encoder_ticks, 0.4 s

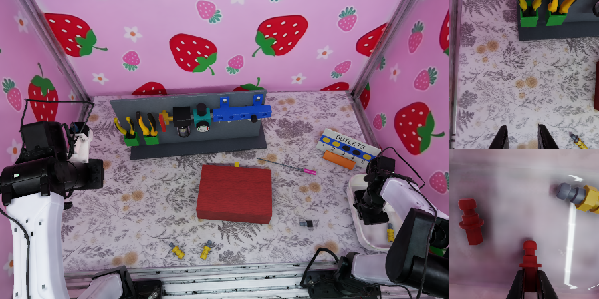R joints -22 79 40 -46 14 66, 187 -428 35, 0 -26 -97, -100 1 0, 14. L joints 14 64 77 -72 7 12, 252 343 263, 50 0 -87, -1 -100 -1, 27. Camera -90 42 874, 55 -4 -84, -5 -100 1
1792,2947,2498,1524,2208,2803,14,2202,2776,2919,1230,2126,2186,27

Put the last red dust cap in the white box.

1792,2949,2497,1526,2208,2803,28,2202,2776,2919,1230,2126,2186,27
